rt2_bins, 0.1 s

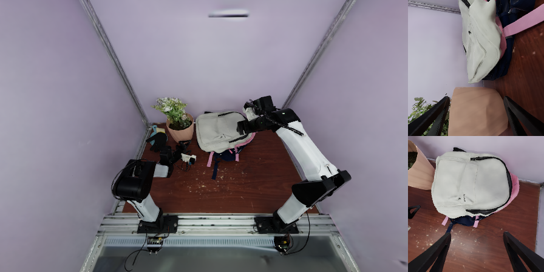R 414 -164 304, 58 15 -80, 25 -97 0, 86. L 416 166 126, 75 -64 -19, -17 9 -98, 86. Camera -51 61 790, 64 1 -77, 0 -100 -1

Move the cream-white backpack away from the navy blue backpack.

0 128 128 128 128 128 128 0 128 128 128 128 129 127 0
